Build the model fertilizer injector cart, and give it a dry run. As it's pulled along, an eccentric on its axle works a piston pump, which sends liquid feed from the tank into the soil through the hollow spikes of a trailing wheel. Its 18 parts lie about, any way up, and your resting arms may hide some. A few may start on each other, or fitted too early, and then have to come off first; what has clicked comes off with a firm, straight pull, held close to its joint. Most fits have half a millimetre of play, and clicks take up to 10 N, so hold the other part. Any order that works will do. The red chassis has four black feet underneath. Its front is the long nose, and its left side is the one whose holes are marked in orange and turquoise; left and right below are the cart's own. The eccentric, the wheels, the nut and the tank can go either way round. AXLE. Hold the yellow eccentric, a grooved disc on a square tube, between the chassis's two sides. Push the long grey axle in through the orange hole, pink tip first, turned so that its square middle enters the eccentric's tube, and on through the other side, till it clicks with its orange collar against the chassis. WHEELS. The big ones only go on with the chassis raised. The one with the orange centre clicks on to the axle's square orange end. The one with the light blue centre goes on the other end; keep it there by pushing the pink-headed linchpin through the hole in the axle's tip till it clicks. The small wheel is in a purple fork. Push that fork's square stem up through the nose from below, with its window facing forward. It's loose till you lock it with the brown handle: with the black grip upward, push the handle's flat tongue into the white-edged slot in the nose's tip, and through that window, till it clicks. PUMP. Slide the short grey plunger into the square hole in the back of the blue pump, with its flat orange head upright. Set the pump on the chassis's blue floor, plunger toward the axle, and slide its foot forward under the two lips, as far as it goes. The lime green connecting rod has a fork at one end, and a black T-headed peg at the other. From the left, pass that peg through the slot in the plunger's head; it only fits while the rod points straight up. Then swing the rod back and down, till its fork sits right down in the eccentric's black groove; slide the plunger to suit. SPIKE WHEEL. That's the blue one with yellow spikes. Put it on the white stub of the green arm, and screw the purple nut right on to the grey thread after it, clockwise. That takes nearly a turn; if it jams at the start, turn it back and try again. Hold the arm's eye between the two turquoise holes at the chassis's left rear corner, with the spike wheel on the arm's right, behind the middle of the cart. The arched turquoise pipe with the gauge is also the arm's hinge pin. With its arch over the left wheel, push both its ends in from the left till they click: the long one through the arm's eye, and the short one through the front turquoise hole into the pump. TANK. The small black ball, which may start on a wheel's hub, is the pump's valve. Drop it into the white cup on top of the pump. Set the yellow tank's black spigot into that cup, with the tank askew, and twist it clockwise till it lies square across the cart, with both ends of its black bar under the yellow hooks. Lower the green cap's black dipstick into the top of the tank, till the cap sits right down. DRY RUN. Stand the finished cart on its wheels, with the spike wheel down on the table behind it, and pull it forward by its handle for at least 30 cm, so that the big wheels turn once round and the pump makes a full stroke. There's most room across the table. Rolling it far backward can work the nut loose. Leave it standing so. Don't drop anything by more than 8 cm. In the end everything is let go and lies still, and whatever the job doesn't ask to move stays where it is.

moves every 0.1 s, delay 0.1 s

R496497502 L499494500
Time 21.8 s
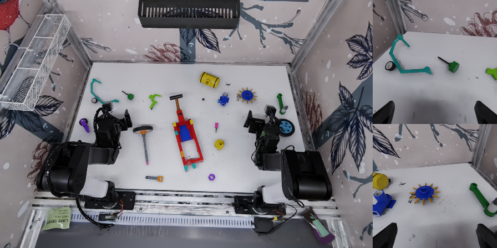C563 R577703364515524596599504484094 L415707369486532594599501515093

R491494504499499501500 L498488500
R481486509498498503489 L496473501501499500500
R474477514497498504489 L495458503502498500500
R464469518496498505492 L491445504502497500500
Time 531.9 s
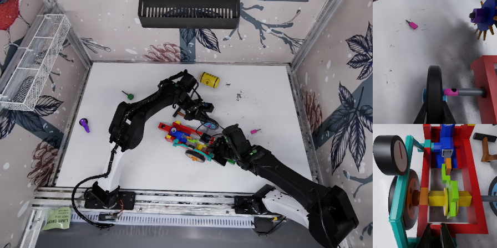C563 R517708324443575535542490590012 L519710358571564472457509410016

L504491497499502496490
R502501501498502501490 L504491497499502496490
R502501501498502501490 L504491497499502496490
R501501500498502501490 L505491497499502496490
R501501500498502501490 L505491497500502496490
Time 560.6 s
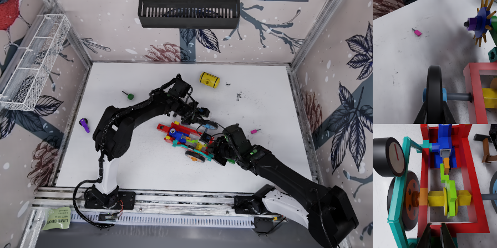C563 R517708324442574534543492590012 L516705354578560483464521409016

L489506467490504505490
L489507467490504505490
L489507467490504505490
L489507467490504506490
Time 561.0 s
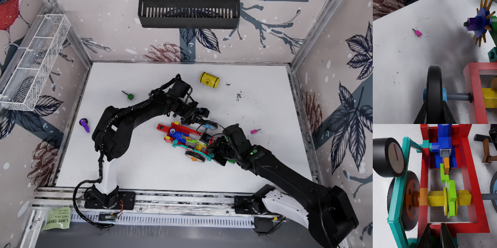C563 R517707324442574534543492590012 L516705353578560483464522409016

L489507467490504506490
L489507467490504506490
L489507467490504506490
L489507467490504506490
L489507467490504506490
L489507467490504506490
L489507467490504506490
L489507467490504506490
L489507467489504506490
L500500500500500500490
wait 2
L499501498
L500500500
L501500502
L501500502
L501500502
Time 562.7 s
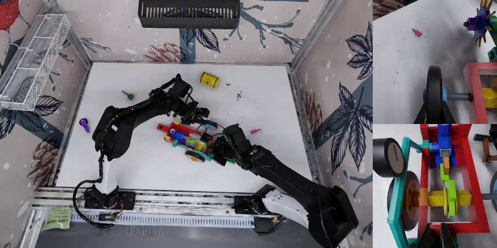C563 R517708324442574534543493590012 L517705354578560483463521409016

hold
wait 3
L501499500499500500490
L500500499498500501490
L500500499497501501490
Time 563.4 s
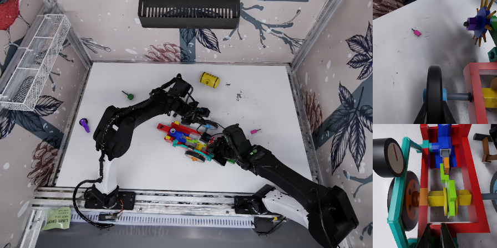C563 R517708324442574534544493590012 L517706354577561482463521409016

L499500498496501501490
L499501496495501502490
L499501495494501502490
L498501494493501502490
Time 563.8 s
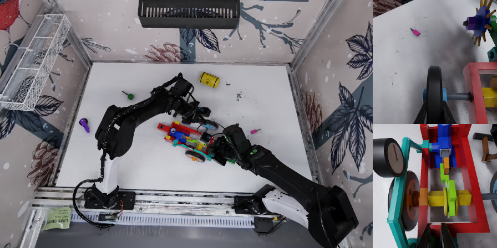C563 R517708324442574534544493589012 L517706354576562480461519410016

L498501493492501502490
L497501491492501502490
L496502489491501502490
L494502486491500502490
